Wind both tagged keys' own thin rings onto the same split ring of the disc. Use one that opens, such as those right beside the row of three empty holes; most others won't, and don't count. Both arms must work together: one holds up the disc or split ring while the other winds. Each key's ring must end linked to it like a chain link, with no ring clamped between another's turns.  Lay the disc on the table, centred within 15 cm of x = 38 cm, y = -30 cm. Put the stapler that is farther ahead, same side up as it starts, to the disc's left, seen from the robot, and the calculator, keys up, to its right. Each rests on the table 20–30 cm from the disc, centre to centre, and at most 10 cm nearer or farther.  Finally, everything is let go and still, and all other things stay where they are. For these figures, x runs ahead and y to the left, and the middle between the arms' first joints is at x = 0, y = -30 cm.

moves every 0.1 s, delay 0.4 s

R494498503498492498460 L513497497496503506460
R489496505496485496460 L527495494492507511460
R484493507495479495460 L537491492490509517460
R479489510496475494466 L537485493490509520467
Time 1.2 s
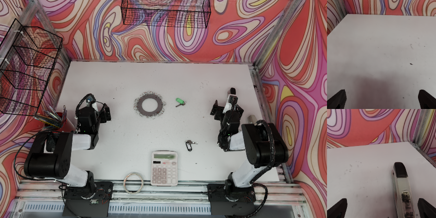C560 R582710377518526595598502481091 L422715375487542590599504513091

R475490510495472494476 L533486494489508521477
R474494509493471494493 L530489491487507522493
R474495507492470494500 L529491490486507523500
R473495505492470494500 L529491488486507524500
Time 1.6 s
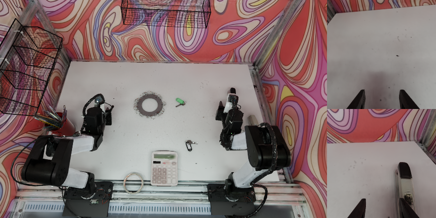C560 R580709378509529595600498491034 L432715372491547588599514502034

R473495504492470494500 L528492488487506524500
R473496502492470494500 L528493488487506524500
R473496501492470494500 L527499488486506525500
R474498500492470494500 L527504488485507525500
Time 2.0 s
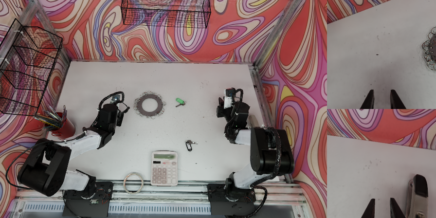C560 R576706382487534593598493517019 L446711370493555583594532487020

R475504499491470494500 L526507487486507525500
R475510498489470494500 L527508487486507525500
R476517496488470495500 L528508487487508525500
R476519494488471495500 L528508488487508525500
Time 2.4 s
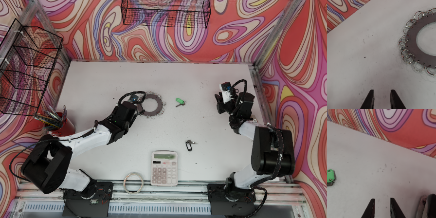C560 R570703385465540585590488542019 L459709367490561578584548473020

R477521493489471495500 L527508488488508525500
R477522493489471496500 L527508488488508525500
R477521492489470496500 L524509489489508524500
R477521491489471496500 L520509491489507523500
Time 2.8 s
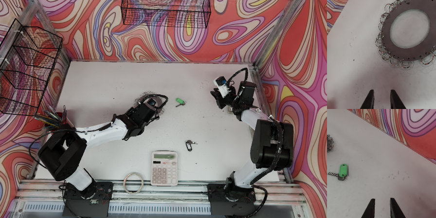C560 R563703389446549568572486568019 L474712363485569571566561455020

R476520489489470496500 L513511496491506521500
R474520487488470497500 L509513500492506520500
R474520485487470497500 L498517507494504516500
R475520483486471497500 L490521513496503512500
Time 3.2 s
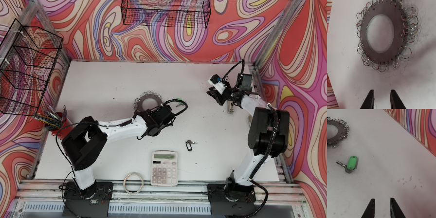C560 R561707392436557553555486582019 L485715360479573565550565443020

R475520481486472498500 L488514511498502509500
R475520480486473498500 L491506510500500506500
R475522478485477499500 L492502506501500505500
R477521476486481499500 L494502503501500504500
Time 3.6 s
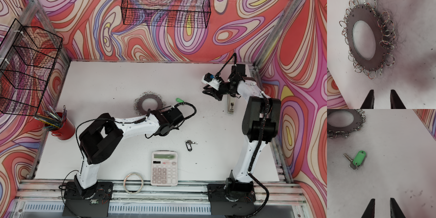C560 R555712396430564532530487594019 L490721360473574561537567435020

R482518475486486499500 L494502503501500504500
R486515477488491500500 L493502502500499504500
R488512481490495500500 L493503501500499504500
R489512484491497500500 L493502501500499504500
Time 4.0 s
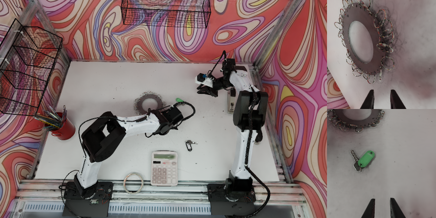C560 R549717398428568511506490599019 L489723362472574561534567434020

R489513485491498500500 L495501500
R489515486491499500500 L497500500
R490517487491499501500 L498500499
R490518487491499501500
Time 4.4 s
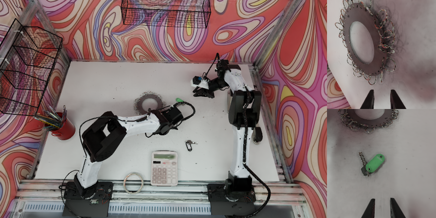C560 R545720396428570503497493600019 L489724363471573561533568434020

R492517488491500501500
R493514487491500501500
R495512487491500501500
R496511488491500501500
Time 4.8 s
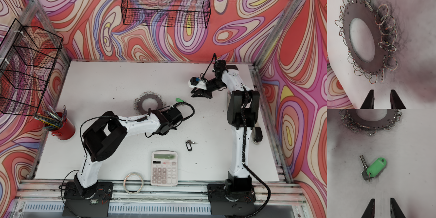C560 R542721395428570501495493600019 L488724363469573561532569435020

R496510488491500501500
R496510488491500501500
R496509488492500501500
R497504490493500501500
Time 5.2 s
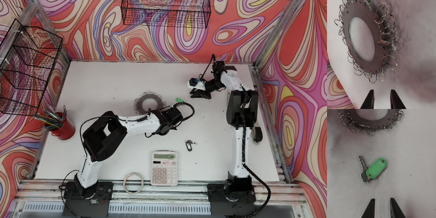C560 R541722395428570501495493600019 L488724362469573561531569435020

R498500493496500501500
R499499496
R499498499
R499498500
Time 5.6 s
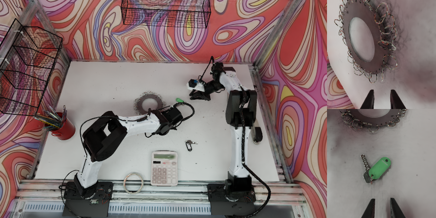C560 R541725393428570497495499600019 L488724362469573561531569435020

hold
hold
hold
hold
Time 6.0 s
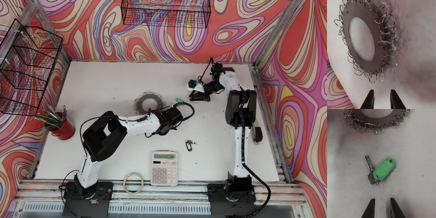C560 R540725392428570496495501600019 L488724362469573561531569435020

R497502497500501500500 L500502502500501499494
R494504493 L499504503500503499494
R491504493 L498506505500504499500
R489497499505501500500 L498507504500504500500
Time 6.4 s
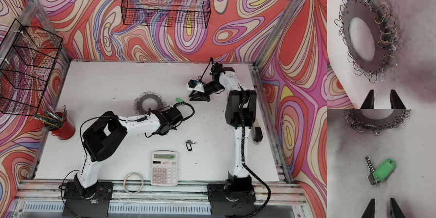C560 R540725392428569496495501600019 L488724362469573561531569435020

R492487507508502500500 L501503504500504499500
R494488509508501499500 L503503505500503498500
R495490510508501499500 L502505505500502498500
R495491510508501499500 L500506504
